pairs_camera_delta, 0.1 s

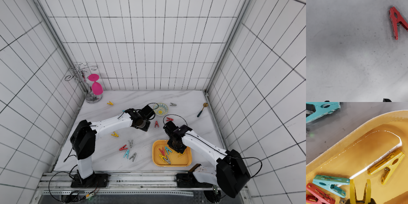R 145 291 815, 5 57 82, 81 45 -36, 16. L -66 160 881, 8 31 95, 92 34 -18, 48. Camera 887, 0 -64 -77

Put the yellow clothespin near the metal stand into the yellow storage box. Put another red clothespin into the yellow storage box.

R: position x=+2 y=+22 z=+31 rotation rx=+2.7 ry=+8.7 rz=+8.5 grip=-16 | L: position x=-27 y=-14 z=+15 rotation rx=+0.3 ry=+2.7 rz=+11.4 grip=+1
